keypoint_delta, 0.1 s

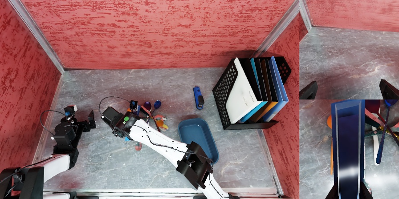R -76 768 273, 4 93 37, 99 2 -15, 26. L -320 764 337, 0 34 94, 100 -8 3, 90. Camera 871, 1 88 48, 100 -1 0

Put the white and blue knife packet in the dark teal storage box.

R499506502527501494474500502 L500500500
